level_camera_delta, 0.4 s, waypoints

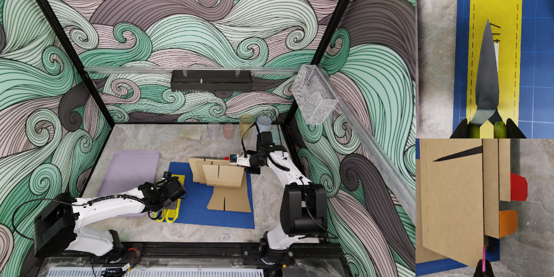R 164 760 472, -40 86 32, 7 -32 95, 1. L -181 811 330, -3 90 44, 100 5 -3, 34. Camera 887, 0 76 65, 100 0 0

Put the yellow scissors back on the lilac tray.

R500500500500500500499 L359491557497504494486
